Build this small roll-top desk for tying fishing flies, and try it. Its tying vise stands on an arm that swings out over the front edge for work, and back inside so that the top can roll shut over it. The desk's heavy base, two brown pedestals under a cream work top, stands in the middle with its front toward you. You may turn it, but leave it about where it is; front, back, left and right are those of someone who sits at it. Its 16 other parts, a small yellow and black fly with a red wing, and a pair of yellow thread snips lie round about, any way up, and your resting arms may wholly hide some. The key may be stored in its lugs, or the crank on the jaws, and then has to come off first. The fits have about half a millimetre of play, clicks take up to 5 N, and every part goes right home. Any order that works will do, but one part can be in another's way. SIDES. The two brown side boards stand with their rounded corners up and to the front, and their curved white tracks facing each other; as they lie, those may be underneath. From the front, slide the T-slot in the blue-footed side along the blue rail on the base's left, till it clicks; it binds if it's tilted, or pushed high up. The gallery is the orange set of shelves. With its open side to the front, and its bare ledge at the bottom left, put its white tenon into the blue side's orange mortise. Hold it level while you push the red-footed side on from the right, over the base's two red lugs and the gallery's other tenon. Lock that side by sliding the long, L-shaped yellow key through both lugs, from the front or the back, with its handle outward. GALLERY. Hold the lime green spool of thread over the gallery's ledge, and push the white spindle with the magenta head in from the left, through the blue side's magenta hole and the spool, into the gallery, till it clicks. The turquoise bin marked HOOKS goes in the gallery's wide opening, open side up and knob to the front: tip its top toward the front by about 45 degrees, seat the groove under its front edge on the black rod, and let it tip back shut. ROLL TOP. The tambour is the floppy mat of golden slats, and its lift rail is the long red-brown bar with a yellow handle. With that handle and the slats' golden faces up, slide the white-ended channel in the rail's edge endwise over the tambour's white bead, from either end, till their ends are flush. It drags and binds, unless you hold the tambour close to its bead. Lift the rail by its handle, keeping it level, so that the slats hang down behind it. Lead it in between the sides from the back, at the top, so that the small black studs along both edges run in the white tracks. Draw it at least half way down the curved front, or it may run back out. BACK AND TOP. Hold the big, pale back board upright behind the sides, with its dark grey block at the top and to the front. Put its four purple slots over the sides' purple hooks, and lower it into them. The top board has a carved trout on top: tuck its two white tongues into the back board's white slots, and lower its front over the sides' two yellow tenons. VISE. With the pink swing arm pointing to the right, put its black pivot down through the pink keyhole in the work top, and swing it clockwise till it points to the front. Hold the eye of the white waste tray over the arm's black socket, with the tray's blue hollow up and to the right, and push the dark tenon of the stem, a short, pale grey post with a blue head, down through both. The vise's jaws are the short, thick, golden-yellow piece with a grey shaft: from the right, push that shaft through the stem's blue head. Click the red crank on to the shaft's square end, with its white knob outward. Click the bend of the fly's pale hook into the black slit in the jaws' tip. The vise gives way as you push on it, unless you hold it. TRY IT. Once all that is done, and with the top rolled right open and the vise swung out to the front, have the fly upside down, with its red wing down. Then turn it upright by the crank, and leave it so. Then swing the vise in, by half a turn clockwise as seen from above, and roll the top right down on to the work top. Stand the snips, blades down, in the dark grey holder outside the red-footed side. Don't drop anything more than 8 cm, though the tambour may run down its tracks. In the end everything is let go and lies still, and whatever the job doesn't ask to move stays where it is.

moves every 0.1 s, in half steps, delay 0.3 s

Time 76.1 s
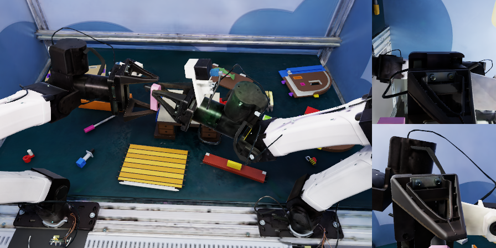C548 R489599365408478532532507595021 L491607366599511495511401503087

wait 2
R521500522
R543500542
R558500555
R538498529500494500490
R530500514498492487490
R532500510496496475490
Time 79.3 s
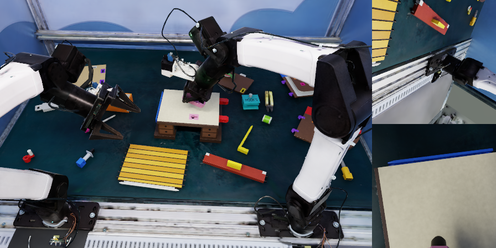C548 R506636397459588522522486597021 L474631362577563497562425524087

R530518476474476460490 L506576532509468559500
R520512481477480469490 L500566530516470557500
R512510487480482474490 L497560530521472557500
R504510490483486480490 L496550529527472557500
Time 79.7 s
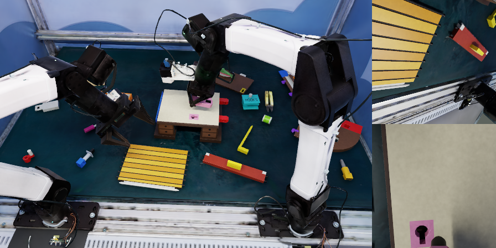C548 R509638397474596511511492599021 L477640363560580501577442527087

R498512490485488484490 L494542530531474555500
R501534487487492488490 L497526533538476550500
R503552484488492489490 L498516536542478546500
R505548483490494491490 L500508533546482544500
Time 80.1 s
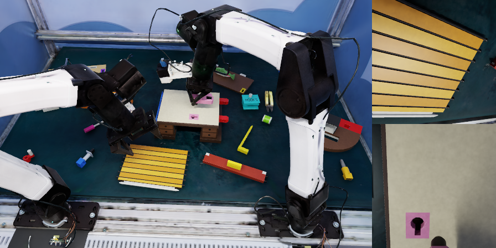C548 R510638399481598505505496600021 L479651362535593509589464527087

R502538486491494492490 L502504531547484543500
R498522490494494495490 L504496528552486541500
R498518490494494495490 L504490528553488540500
R501520487493494493490 L510482528557490538500
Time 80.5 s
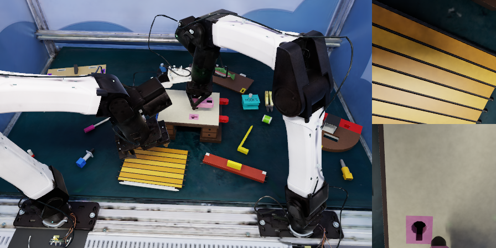C548 R510642398484599502504499600021 L481655363513596525595481524087

R502520486491494495490 L513478528558492537500
R502518486491494495490 L523470526561496534500
R502514486491494495490 L530464527563500532500
R501508487493496496490 L544458529562502529500
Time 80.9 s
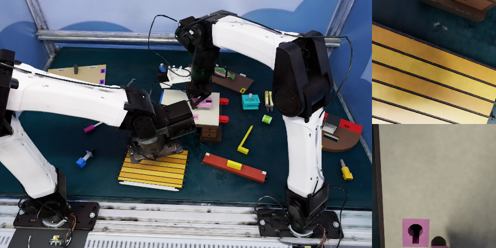C548 R510642399484599503504498600021 L486656363498590544598493520087

R501502490 L554456533562504527500
R498496496 L554456535556504521500
R499494499 L546458536548504519500
R497494500 L530460532538502515500
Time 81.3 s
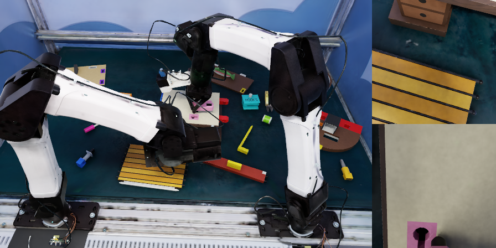C548 R510645397487599499502501600021 L495655364490576564599501515087

R497494500 L523466531530502514500
R497494500 L518472527526500513500
R497494500 L517478526520500513500
R496494502 L513480525519500515500
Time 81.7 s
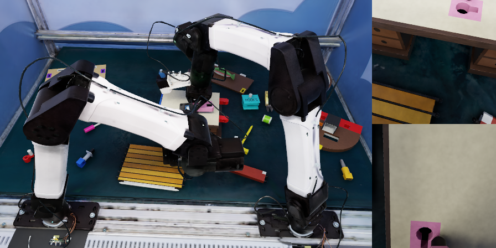C548 R511645397487599499501502600021 L505651368489564576599503513087

R497494503 L505482524518502513500
R497496503 L502482521516502515500
R497498503 L504484522516502515500
L508484524516500512500
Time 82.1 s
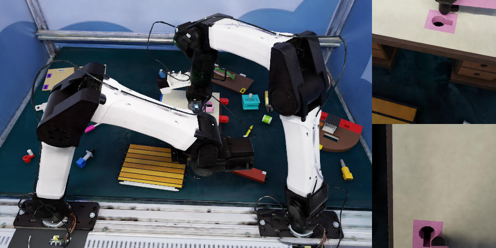C548 R510645396487599498501502600021 L510650370489561579599502512087

L505486524516500512500
L498486523513498512500
L493486520513498512500
L491486519513498512500
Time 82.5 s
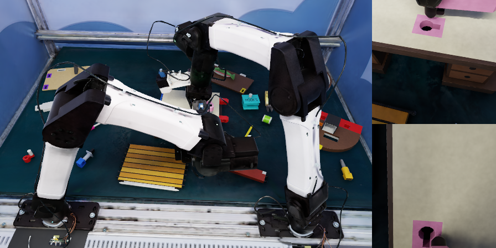C548 R510645396487599498501502600021 L513650370490559580599503511087

L488488516513498512500
L488488516513498512500
L488488516513498512500
L489488515512498511500
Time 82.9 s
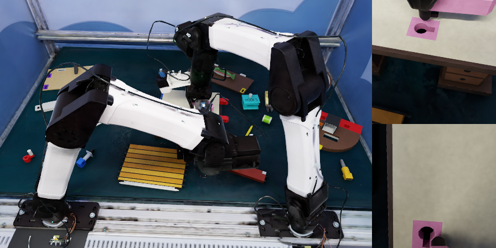C548 R510645396487599498501502600022 L514649371490559580599503511087

L491490510507498507500
L495492506506500503500
L497496503
hold
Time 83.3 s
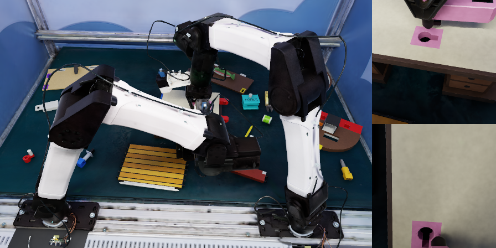C548 R510645397486599498501502600022 L513648372487555582599507512087

hold
hold
hold
R500498494501504501490
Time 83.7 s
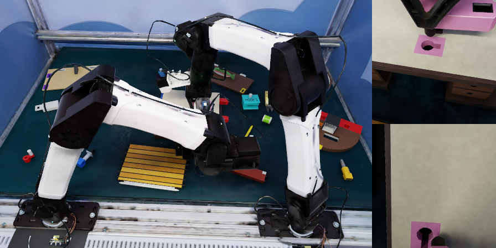C548 R510645397486599499501502600022 L512647373486553584599508512087

R499500489500508503490
R499500483500512503490
R503500476497516503490
R503496479499512501490
R505496483499508501490
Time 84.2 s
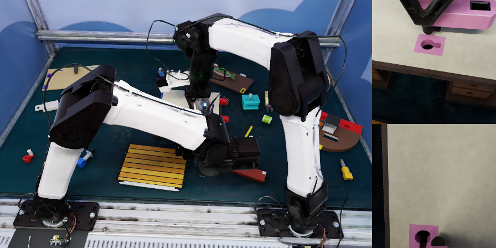C548 R509645397486599499503501600022 L512648373486553584599508512087

R505496488
R507496490
R507496490
R507496490
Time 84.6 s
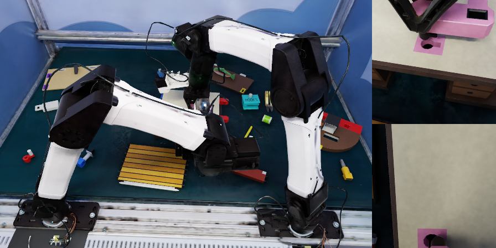C548 R509645395485599500507501600022 L512648373486553584599508512087

R505496491
R503496494
hold
hold
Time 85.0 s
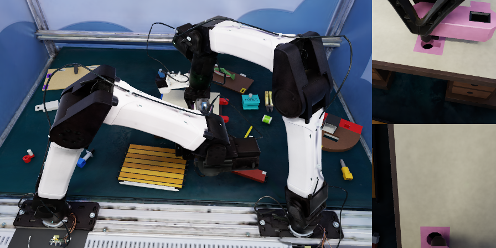C548 R510645395485599500508502600022 L512648373486553584599508512087

hold
hold
hold
R500504500
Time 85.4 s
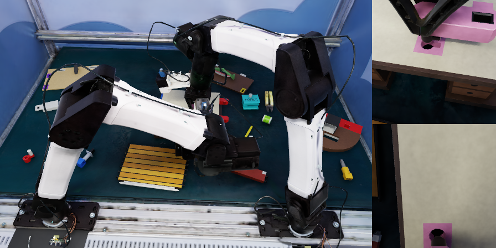C548 R510644394484599500509502600022 L512648373486553584599507512087

R501506501
R501508501
R501508501
R500508503
R500508503
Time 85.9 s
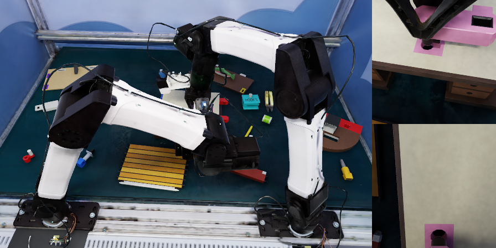C548 R510645394485599499509502600022 L512648373486553584599507512087

R500506503
R500508503
R500508503
R501508501
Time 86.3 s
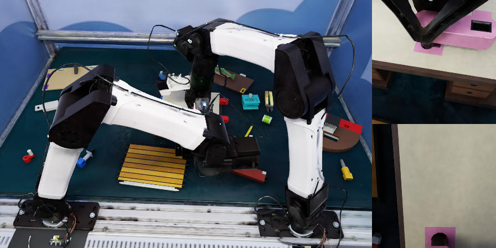C548 R510646394485599499509502600022 L512648373486553583599507512087

R501508501
R501510501
R501506501
R501504501
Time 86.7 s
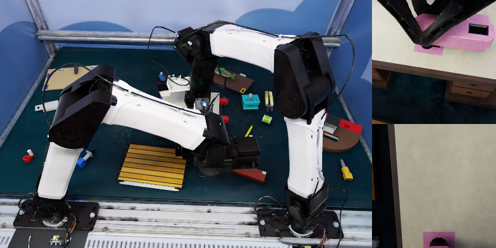C548 R510647394484599500509502600022 L512648373486553583599507512087

hold
hold
R501506501
R500512500
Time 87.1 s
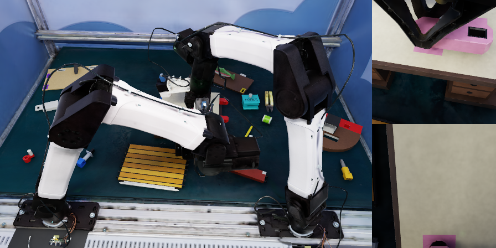C548 R510648394484599500509502600022 L512648373486553583599507512087

R499516501
R499516501
R499512501
R499508501
R499506501
R499506501
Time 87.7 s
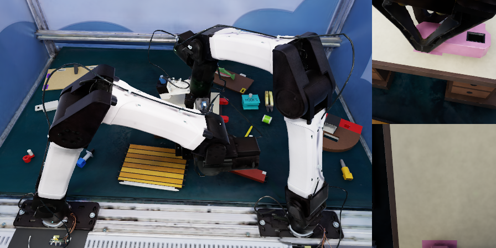C548 R510650394484599500509502600022 L512648373486553583599507512087

R499506501
R500506500
R500506500
R500506500
R500504500
R500504500
R500504500
R500504500
R500504500
R500504500500516500490
R500504500499532499490
R500502503499546501490
R501502499497554500490
R501502499499558501490
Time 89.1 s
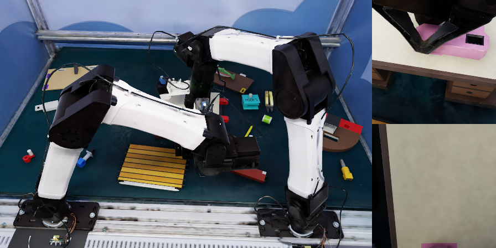C548 R510650394484599500512502599022 L512648373486553583599507512087

R501502499499564501490
R503502500499564501490
R503502500499564501490
R501502499497564500490
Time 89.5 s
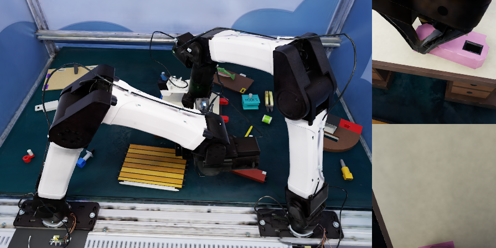C548 R510651395485599504533501594022 L512648373486553583599507512087

R504502498499564501490
R504502498499562501490
R504502498499562501490
R501502499499562501490
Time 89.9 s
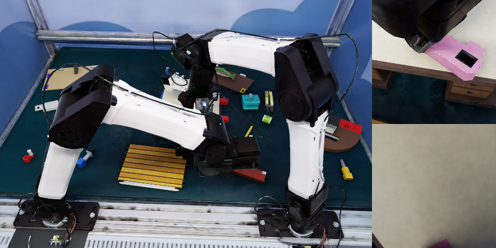C548 R510651395487599508562502578022 L512648373486553583599507512087

R503502500499564501490
R504502498499562501490
R503502500500562500490
R503502500500562500490
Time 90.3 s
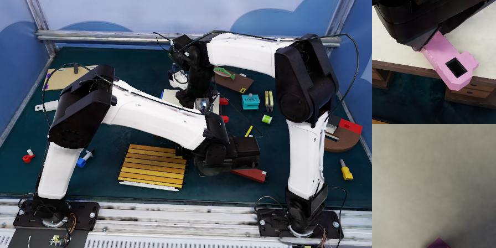C548 R510651395489599511579502561022 L512648373486553583599507512087

R503502500499562499490
R501502501499562499490
R501502501499566501490
R501502501499566501490
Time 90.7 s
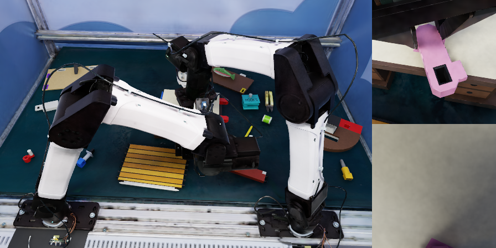C548 R510651395492599514593502537022 L512648373486553583599507512087

R500502503499564499490
R500502500499550499490
R500502500499534499490
R499502501500518497490
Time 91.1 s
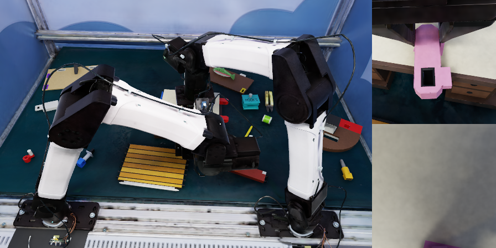C548 R511651395495599516599503510021 L512648373486553583599507512087

R499502501500510497490
hold
hold
hold
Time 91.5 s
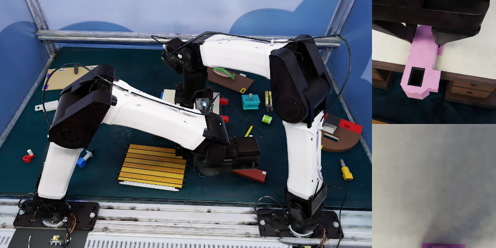C548 R511651395497599517600504493021 L512648373486553583599507512087

hold
hold
hold
hold
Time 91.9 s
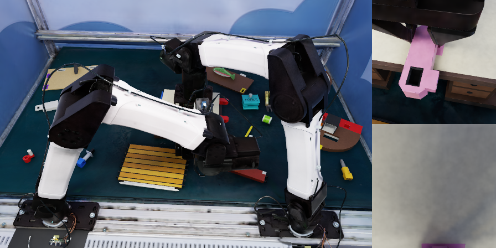C548 R511651395499599516600503491021 L512648373486553583599507512087

R500500500500498500514
R500500500500498500514
R500500500500498500512
R502498504
R505494507
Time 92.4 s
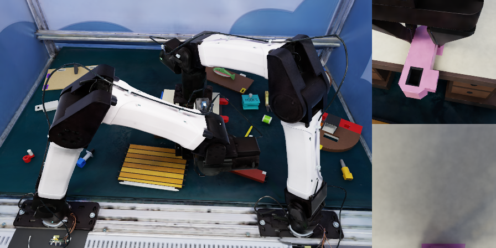C548 R511651395499599516600502492027 L512648373486553583599507512087

R505494507
R505494507
R503494506
R502494504
R503494503
R503494503
R503494503
R503494503
R503494503
R503494503
R503494503
R501496501
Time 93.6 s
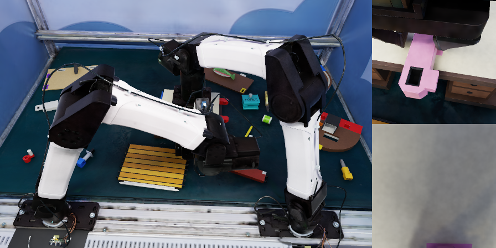C548 R510651395499599515600502493033 L512648373486553583599507512087

R501494501
R501496501
hold
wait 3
R500476494 L500500500500500500467
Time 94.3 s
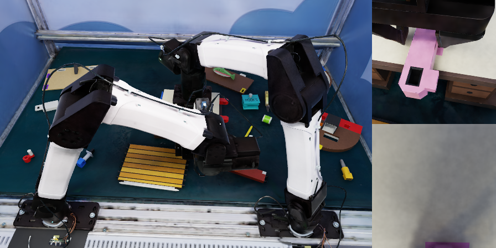C548 R510651395499599516600503493033 L512648373486553583599507512087

R501452490 L500500500500500500467
R501428487 L500500500500500500482
R500414482
R506416476
R511422470494502495500
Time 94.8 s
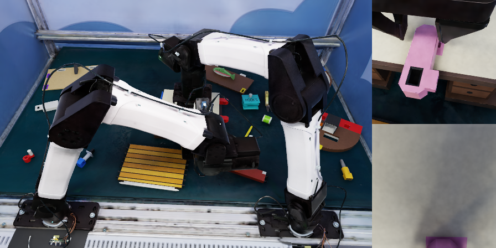C548 R510647395498599517600503492033 L512648373486553583599507512055

R536438466494506495500
R559448464496510496500
R566464468497512497500
R579478475500516497500 L481488480497494500500
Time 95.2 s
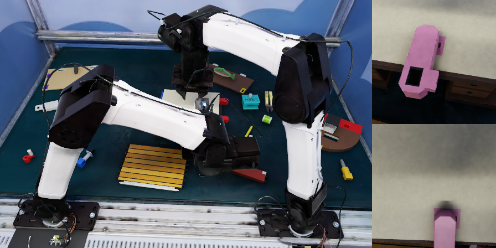C548 R510632395495598520600506492033 L512648373486553583599507512055

R586496483501518499500 L460476461494488500500
R588508486501518499500 L446466446493484499500
R586506491504518501500 L437466465490478493500
R581502497507518504500 L432472492488472492500
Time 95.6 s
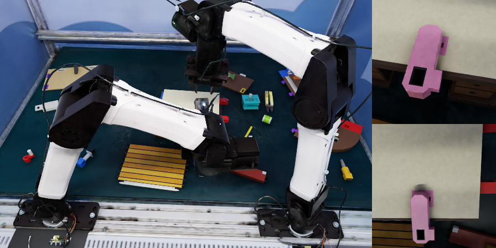C548 R520625392495597522599508488033 L510648373484554583599508513055

R578504500509516505500 L428482514488466492500
R578506500509514505500 L422496532486462495500
R578506500507512504500 L424504539486462495500
R575506500507512504500 L428508540486466495500
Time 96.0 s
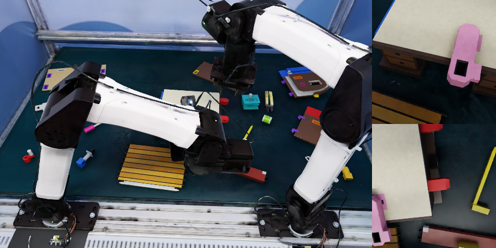C548 R536624389497597525597509476033 L502643368479557579597506522055

R572506501509510505500 L430508542485466492500
R572506498507510507500 L431508543485468492500
R569506498507508507500 L436510544487468491500
R557504500505506507500 L437512546487470491500
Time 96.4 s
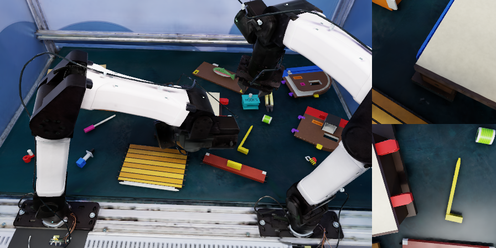C548 R551623389499595531593512467033 L491642376465562570591505541055

R545506501503502508500 L441514547487470488500
R537508501502500507500 L443514545487472488500
R517510502499498507500 L443514545488472486500
R499510504499494507500 L440516543488472486500
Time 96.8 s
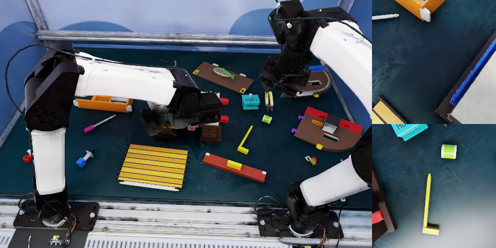C548 R565621388501593536590516458033 L478643384455567559582505557055

R486512506497492506500 L441516541489474488500
R486512506497494506500 L440514540489474488500
R488512505497496506500 L438514539491474486500
R488514505497496506500 L439512534492476485500
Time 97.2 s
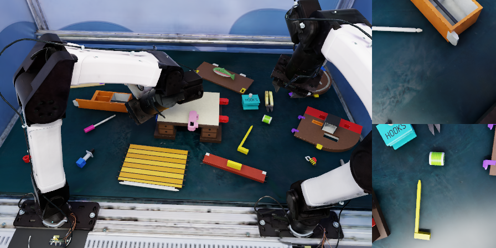C548 R571621387500593538589517457033 L467645393449573546570504571055

R490512505496496504500 L436510532492474485500
R492510503 L435510530491474483500
R494506503 L436510529493474483500
R497504503 L435510527493474483500
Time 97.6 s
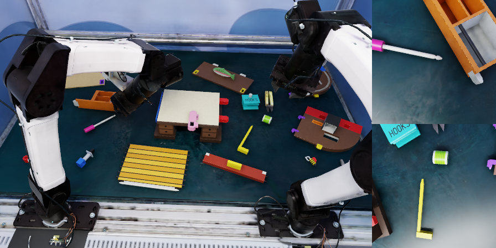C548 R570622387498593538589519459033 L454646399446577534557503582055

L435506525495474482500
L438506524496476483500
L436504523498474482500
L435502522500474482500
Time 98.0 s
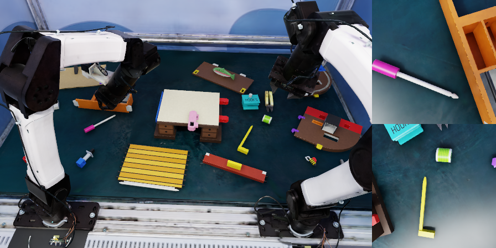C548 R569623388497593537589519459033 L441648403446581521541504591055

L436500523500476482500
L435500525503474481500
L435498525505474480500
L438498524505476480500
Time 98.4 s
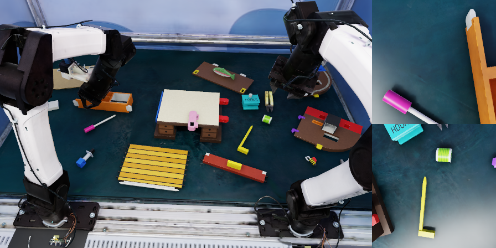C548 R569623388497593536589519459033 L427649404448585509525505597055

L435500525503474481500
L433504526503474481500
L438510524502476483500
L436522523499474483500
